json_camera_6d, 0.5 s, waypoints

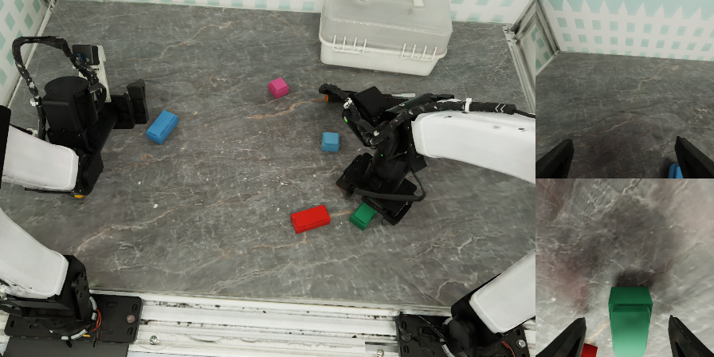R 178 49 759, -4 51 86, 75 58 -31, 74. L -281 -168 784, 2 -66 75, 100 0 -3, 92. Camera 700, 3 -50 -87
{"right": {"position": [0.178, 0.049, 0.759], "rotation": [0.655, -0.639, 0.404, 0.755, 0.580, -0.306], "gripper": 0.074}, "left": {"position": [-0.281, -0.168, 0.784], "rotation": [-0.019, -0.751, -0.661, 1.000, -0.002, -0.027], "gripper": 0.092}}

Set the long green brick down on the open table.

{"right": {"position": [0.180, 0.055, 0.764], "rotation": [0.649, -0.645, 0.404, 0.760, 0.573, -0.306], "gripper": 0.074}, "left": {"position": [-0.281, -0.168, 0.784], "rotation": [-0.019, -0.750, -0.661, 1.000, -0.002, -0.027], "gripper": 0.092}}
